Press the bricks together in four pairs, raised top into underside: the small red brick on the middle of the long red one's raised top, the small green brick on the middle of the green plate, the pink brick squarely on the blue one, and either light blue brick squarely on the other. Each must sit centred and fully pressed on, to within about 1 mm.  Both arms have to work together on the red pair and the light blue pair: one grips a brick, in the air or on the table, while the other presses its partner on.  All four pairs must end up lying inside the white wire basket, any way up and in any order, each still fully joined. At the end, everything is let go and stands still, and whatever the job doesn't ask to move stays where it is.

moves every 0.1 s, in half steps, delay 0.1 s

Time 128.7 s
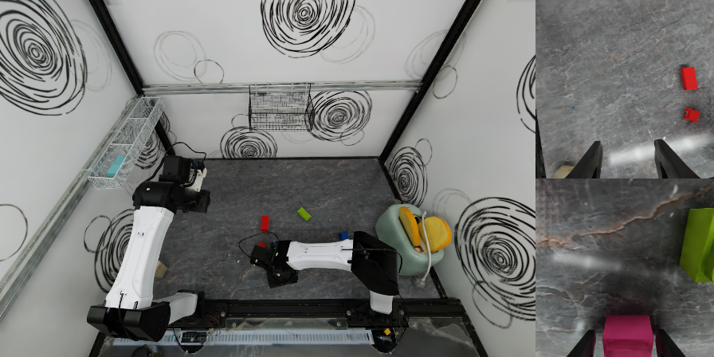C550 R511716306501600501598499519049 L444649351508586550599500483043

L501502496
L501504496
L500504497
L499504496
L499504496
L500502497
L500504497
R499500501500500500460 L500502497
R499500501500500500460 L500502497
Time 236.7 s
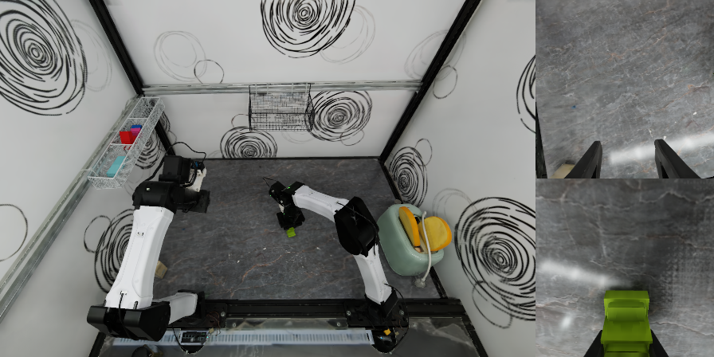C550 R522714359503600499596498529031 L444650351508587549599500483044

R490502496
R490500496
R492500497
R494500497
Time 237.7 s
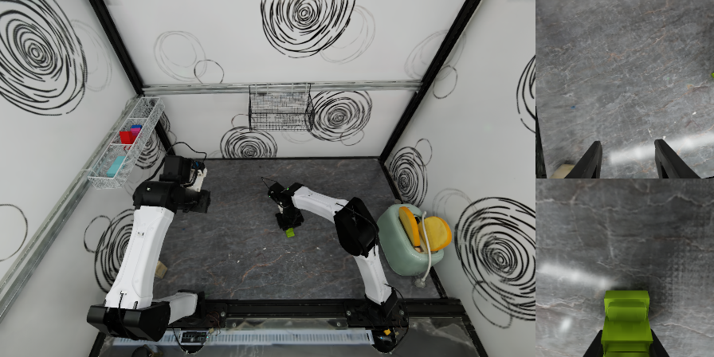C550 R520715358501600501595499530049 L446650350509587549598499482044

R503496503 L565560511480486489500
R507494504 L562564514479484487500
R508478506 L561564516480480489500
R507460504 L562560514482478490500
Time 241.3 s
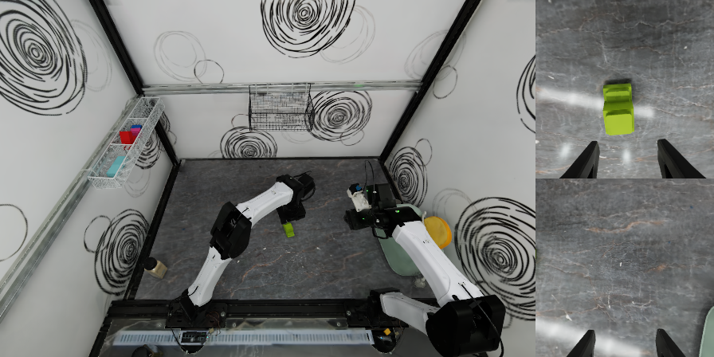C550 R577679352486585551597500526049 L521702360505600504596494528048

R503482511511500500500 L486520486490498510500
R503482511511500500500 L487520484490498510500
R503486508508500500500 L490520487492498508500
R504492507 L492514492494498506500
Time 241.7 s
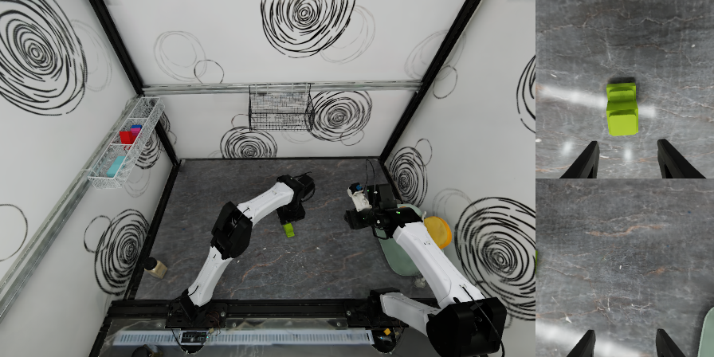C550 R577677353486583554597499526049 L520704359502600501596498529048

R501498504 L496504496
hold
hold
hold
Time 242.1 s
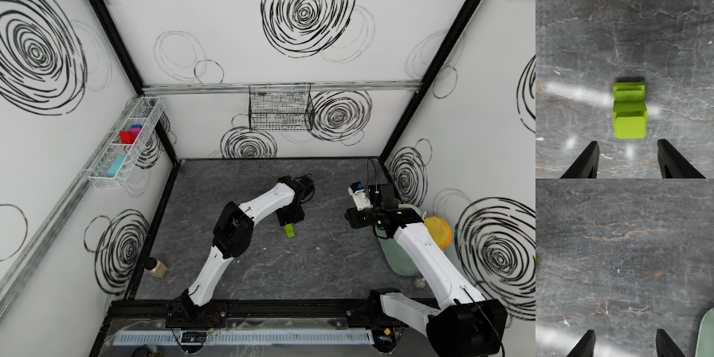C550 R577677354486582556597499526049 L519705358500600499596500530048

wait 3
L504512501
L507524501
L507526501
L503534497
L499540496
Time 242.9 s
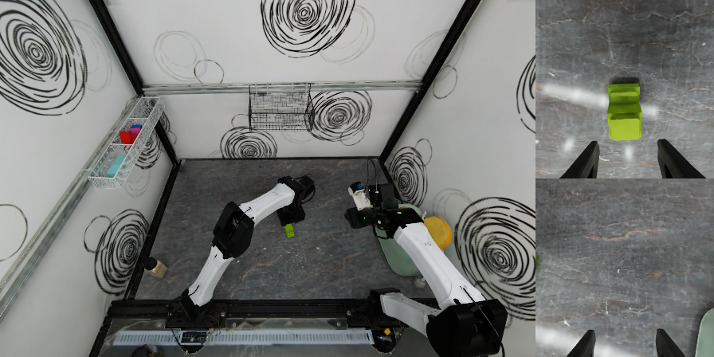C550 R577677354486582556597499526049 L520705359502600501596498529048

L497542497
L499538499
L500534500
L499536499
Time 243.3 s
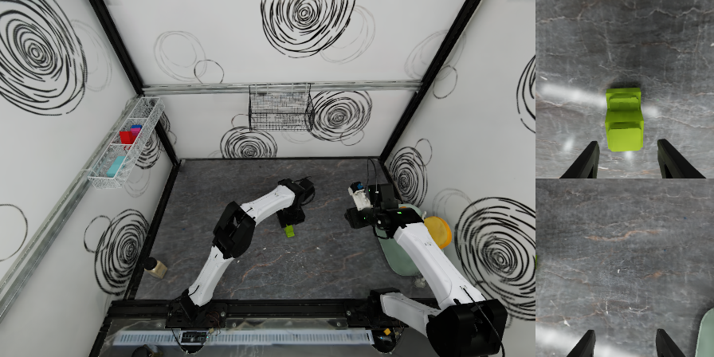C550 R577677354486582555597499526049 L520709359502600501596498529048

L497538497
L496538496
L496532496
L496526496
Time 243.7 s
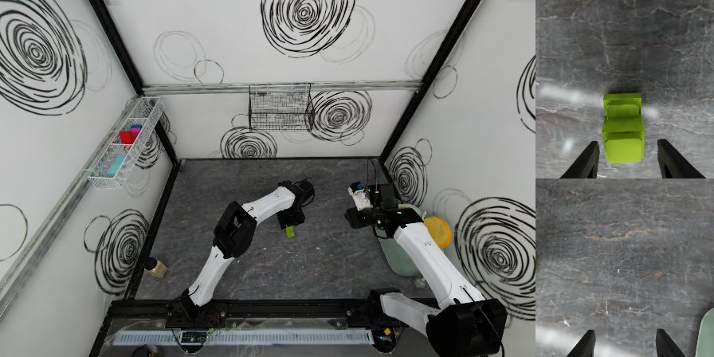C550 R577677354486582555597499526049 L520711359502600501596498529048

L496522496
L494522494
L494520494
L494520494
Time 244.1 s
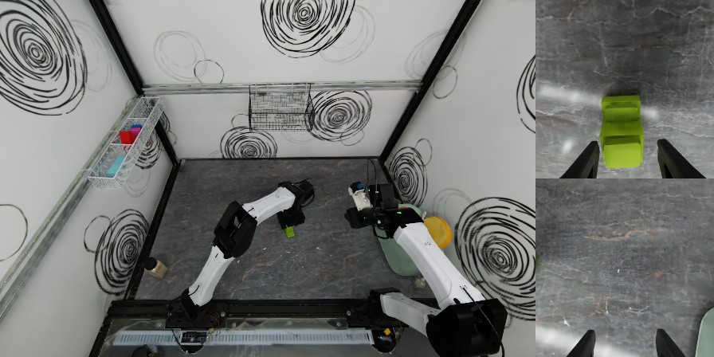C550 R577677354486582555597499526049 L520712359502600501596498529048

L496516496
L499512499
L499506499
hold
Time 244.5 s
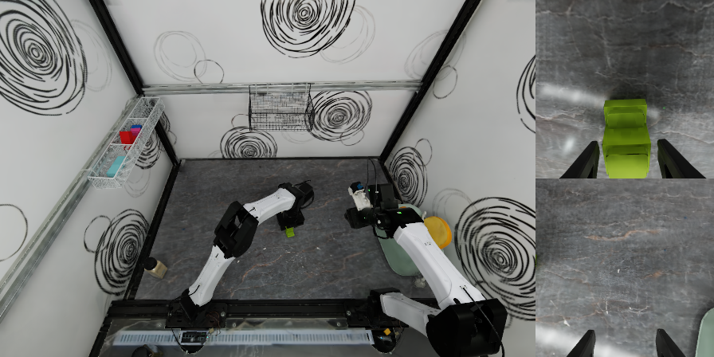C550 R577677354486582555597499526049 L520714358501600500596499529048

hold
hold
hold
L500498500500498500460
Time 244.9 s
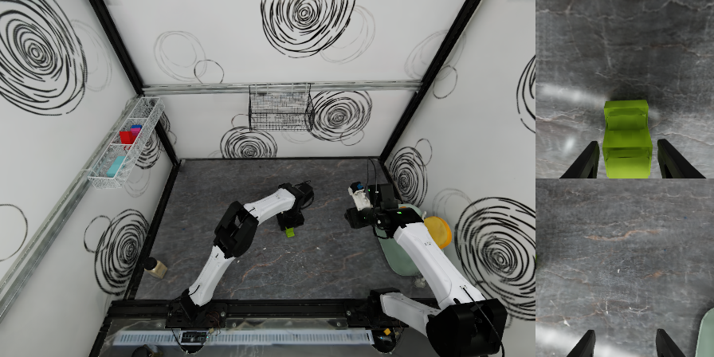C550 R577677354486582555597499526049 L520714358501600500596499529048

L500498500500498500460
L500498500500500500471
L500498500500500500471
L500498500500500500471
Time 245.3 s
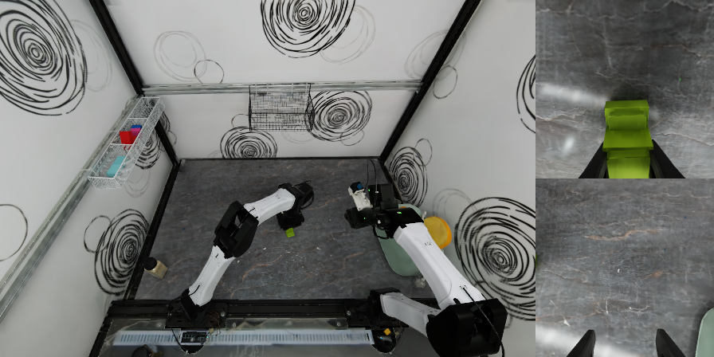C550 R577677354486582555597499526049 L520714358501600500595499530030

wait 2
L497474500
L496448499
L480408497504500490490
L463376497508498480490
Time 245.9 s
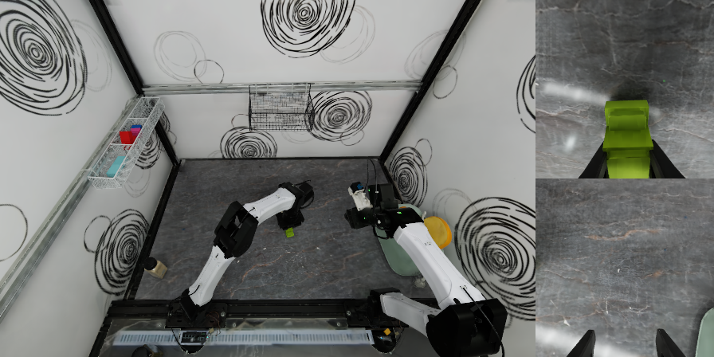C550 R577677354486582555597499526049 L519711358500600499595500530030

L439356490514498475490
L422344496518498470490
L412354500524500470490
L412372500525502472490
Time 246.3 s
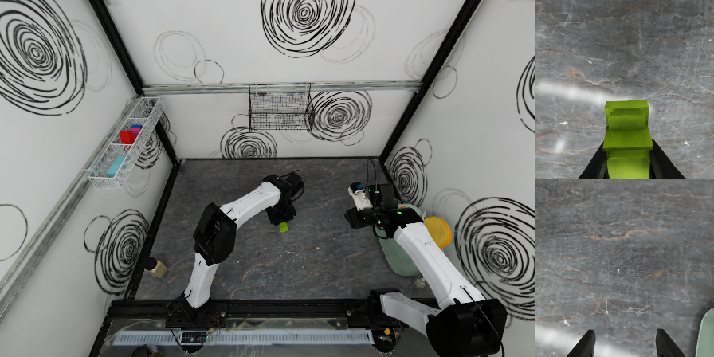C550 R577677354486582555597499526049 L508691355511599505593488533030

L414386496525504475490
L415386497530506476490
L417384499534508477490
L414382496537508480490
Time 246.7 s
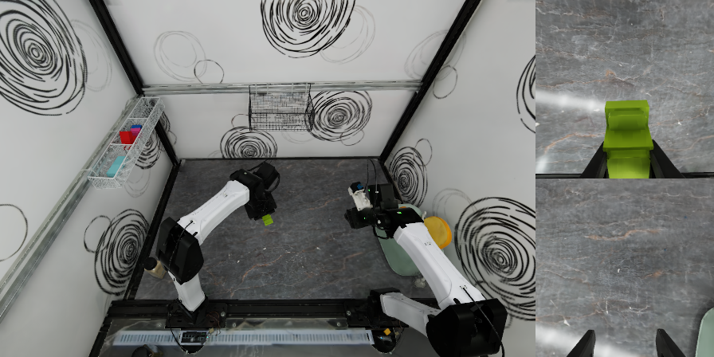C550 R577677354486582555597499526049 L492675354521596516591474533030

L412382494538508484490
L409386492538508490490
L409390489538508496490
L408392487538508499490
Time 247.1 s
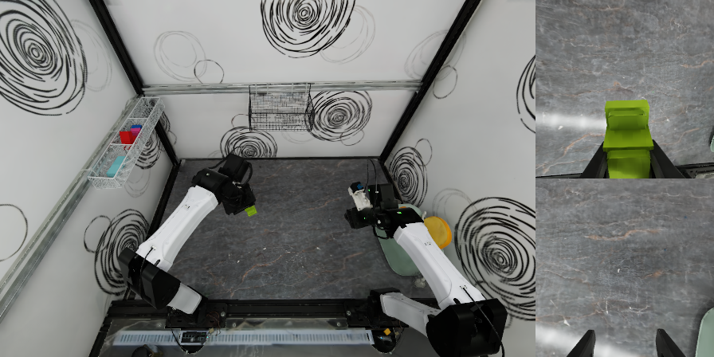C550 R577677354486582555597499526049 L477658353527590533588463529030

L408390487541508501490
L405380490545508503490
L404378489547508507490
L405378487548508511490
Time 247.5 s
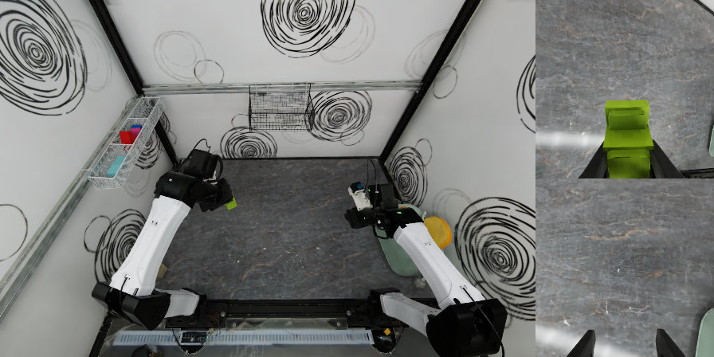C550 R577677354486582555597499526049 L461644352525584548588460524030

L405384487548510517490
L405386487548510520490
L402388490547510524490
L402390490547510530490
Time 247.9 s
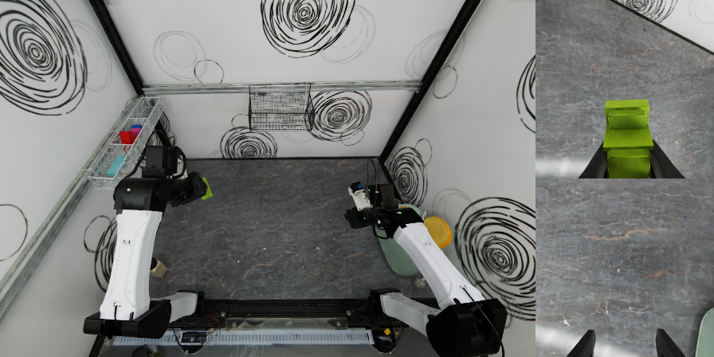C550 R577677354486582555597499526049 L443629351517575564590462521030

L404394492545512534490
L405398493544512538490
L404402500541512541490
L404404503540512545490
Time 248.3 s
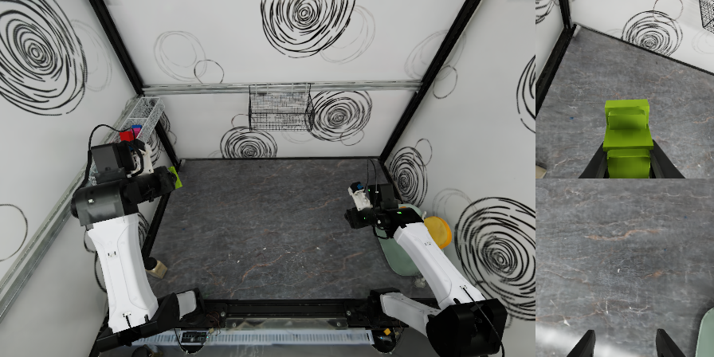C550 R577677354486582555597499526049 L424616349504564576594472519030

L414414507533514544490
L426422508531514542490
L436426510528514540490
L435436517525512537490
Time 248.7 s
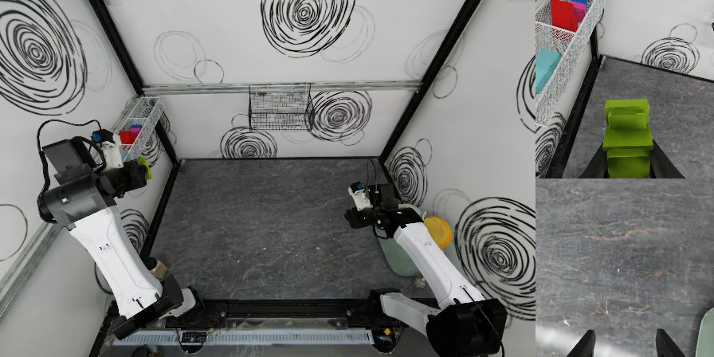C550 R577677354486582555597499526049 L408609349494558581597485518030

L428438524524510535490
L424446531523510534490
L424458537520510528490
L425464541520510525490
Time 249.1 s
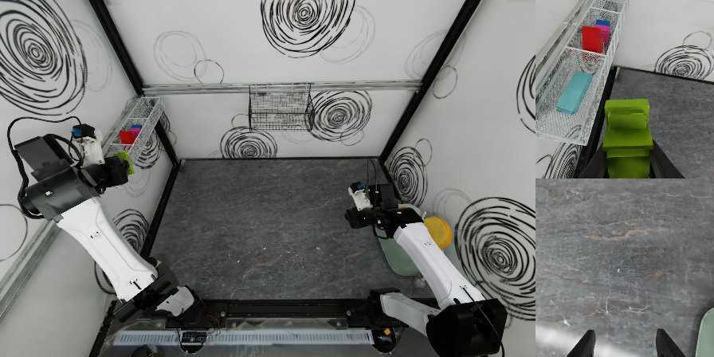C550 R577677354486582555597499526049 L395607353489554583598492518030

L426466545520510523490
L428468544518510521490
L432466542518510521490
L441474537514510520490
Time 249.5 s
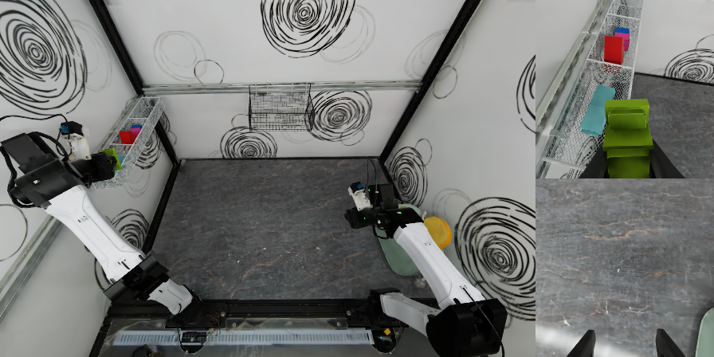C550 R577677354486582555597499526049 L383610360490553584598493517030

L449482531510510518490
L469500520500512517490
L484512510493512516490
L496510501493510513490
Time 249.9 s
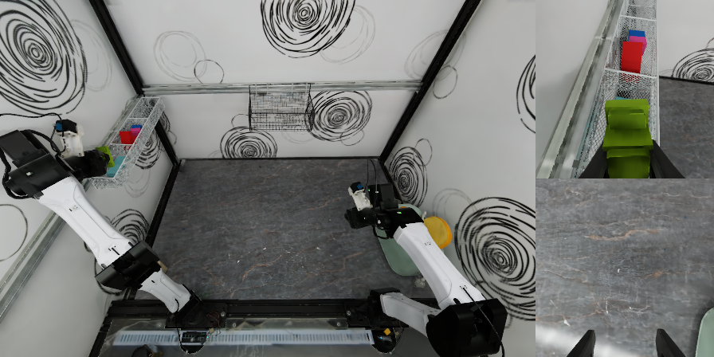C550 R577677354486582555597499526049 L376614365491556582599494514030

L499510499493510513490
L499508499493510513490
L497508500493510513490
L496508501494508511490
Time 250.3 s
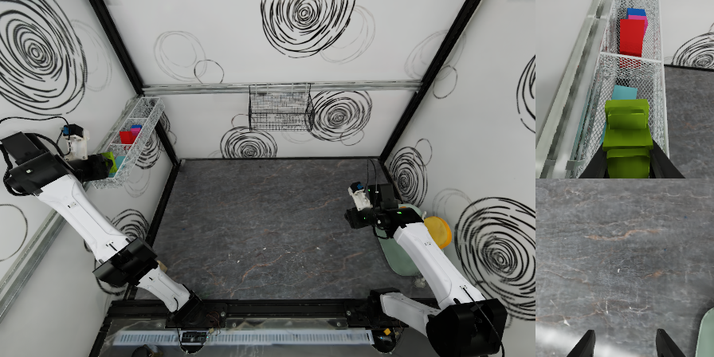C550 R577677354486582555597499526049 L375619364494562578599495511030

L499502501497508511490
L500498503499508513490
L499498504499508513490
L496500504499508513490
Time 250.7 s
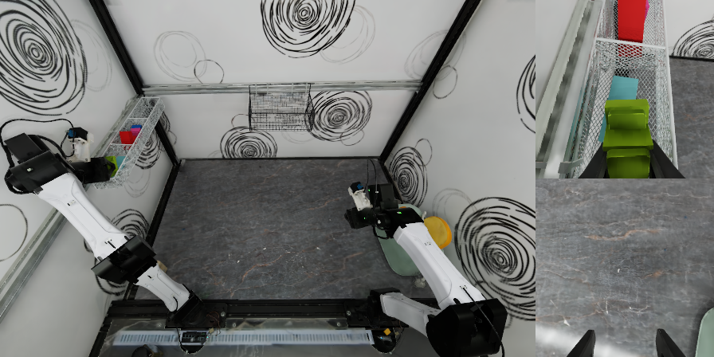C550 R577677354486582555597499526049 L376622364496565575599496510030

L496502504499506510490
L494502503497506508490
L494500503499504507490
L494500503500504506490
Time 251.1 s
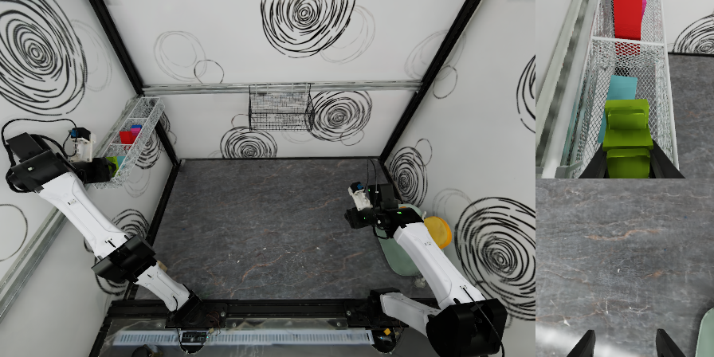C550 R577677354486582555597499526049 L375622364496566575600498508030

L496500501500502506490
L496498501
L496500501
L496498501
hold
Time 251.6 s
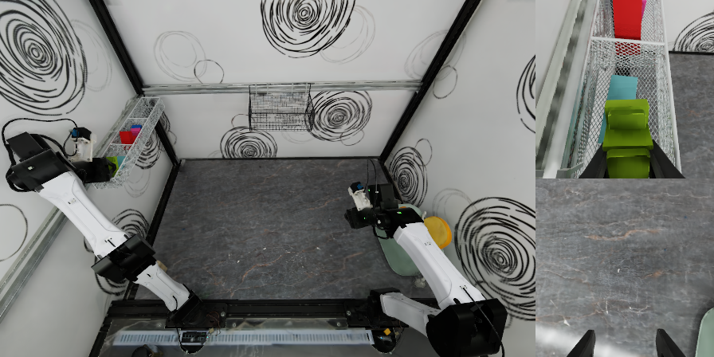C550 R577677354486582555597499526049 L375622364496566575600499507030

hold
hold
hold
hold
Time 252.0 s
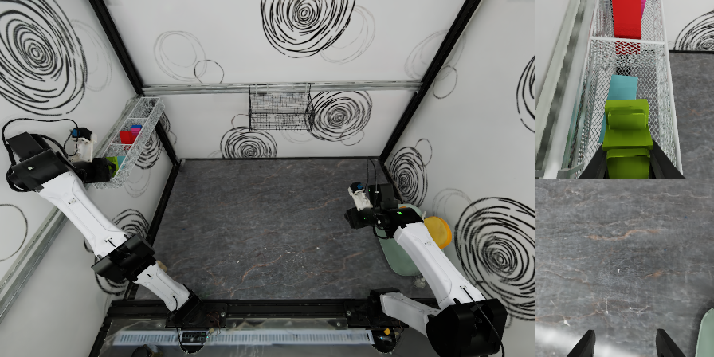C550 R577677354486582555597499526049 L375622364495567574600500507030

hold
L499498501501500501515
L499498501501500501515
L500498500501500501513
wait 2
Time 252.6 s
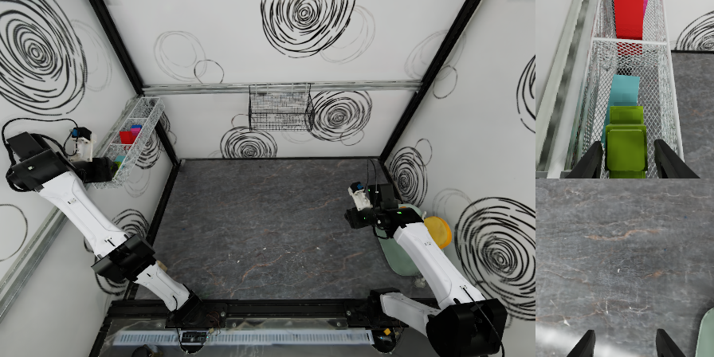C550 R577677354486582555597499526049 L375622365495566575600501507043

hold
L506498497
L507498496
L507484490507498499500
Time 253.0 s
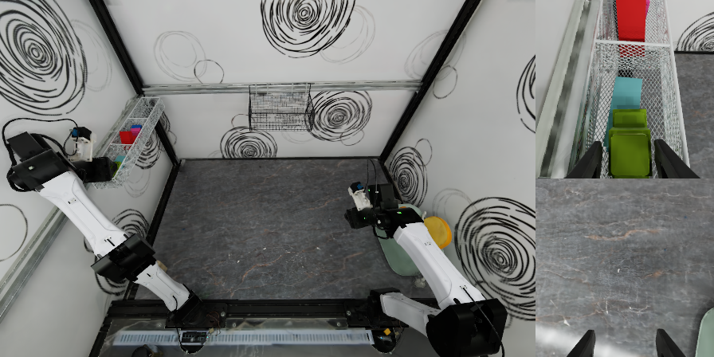C550 R577677354486582555597499526049 L374623365494566575600501507043

L507472484513496499500
L511446477525494500500
L510422470537490500500
L523408455541490504500
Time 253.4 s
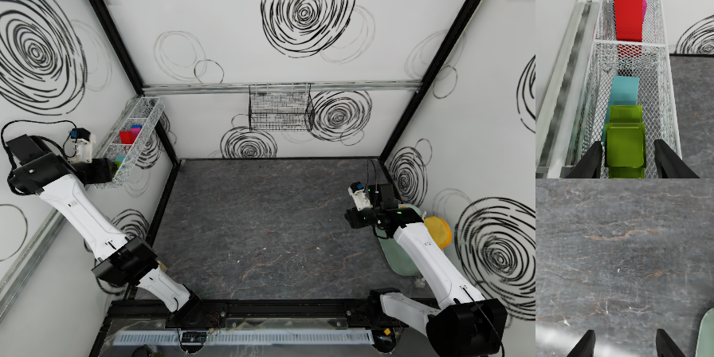C550 R577677354486582555597499526049 L375621362493562578600499509043

L537398446544492507500
L555412442534498508500
L562428443525502508500
L555450453517504506500
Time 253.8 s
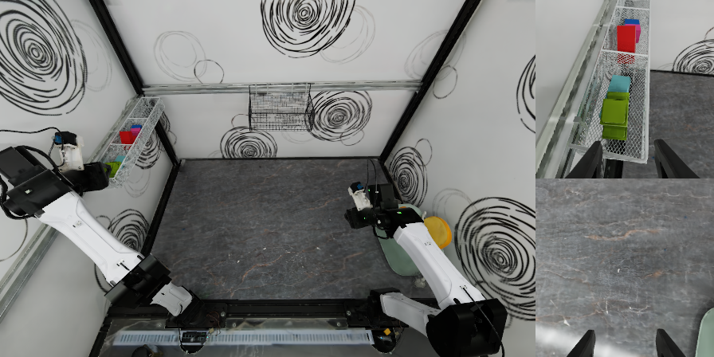C550 R577677354486582555597499526049 L383610352487550585599501514043

L559464463507498501500
L564470470500494497500
L562474475497490497500
L549470493499484499500
